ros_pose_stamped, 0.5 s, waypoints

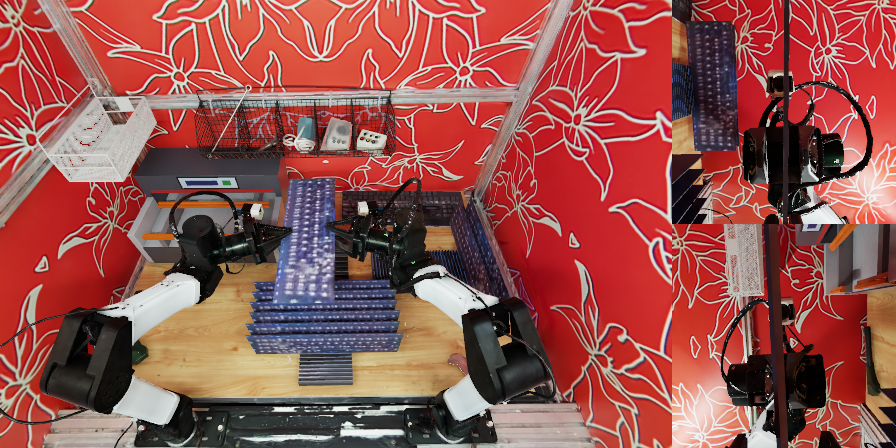R 354 -44 279, 30 95 -1, -3 0 -100, 36. L 351 61 280, 31 -95 1, -1 1 100, 2. Camera -125 -60 873, 64 1 -76, -1 -100 -2
right_pose: {position: {x: 0.3536, y: -0.0440, z: 0.2793}, orientation: {x: -0.700, y: 0.118, z: -0.098, w: 0.697}}
right_gripper: {position: 0.0358}
left_pose: {position: {x: 0.3509, y: 0.0614, z: 0.2796}, orientation: {x: 0.695, y: 0.107, z: 0.115, w: 0.702}}
left_gripper: {position: 0.0022}

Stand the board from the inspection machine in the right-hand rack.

right_pose: {position: {x: 0.3533, y: -0.0448, z: 0.2851}, orientation: {x: -0.697, y: 0.112, z: -0.111, w: 0.700}}
right_gripper: {position: 0.0370}
left_pose: {position: {x: 0.3510, y: 0.0605, z: 0.2788}, orientation: {x: 0.695, y: 0.108, z: 0.114, w: 0.701}}
left_gripper: {position: 0.0000}
